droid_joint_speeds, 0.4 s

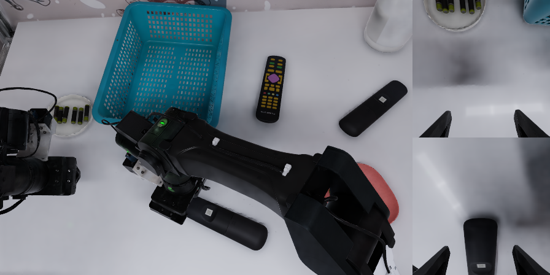R joints 57 130 107 -68 1 -9, 239 57 44, -1 -1 -100, 91 -42 0, 72. L joints 1 68 42 -39 1 0, 266 303 88, 40 -1 -92, 0 -100 1, 69. Camera 10 -15 724, 47 4 -88, 3 -100 -3

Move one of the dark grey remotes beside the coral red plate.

[0.00, 0.02, -0.08, 0.11, 0.00, 0.00, 0.18, 0.00, 0.00, 0.00, 0.00, 0.00, 0.00, 0.19]
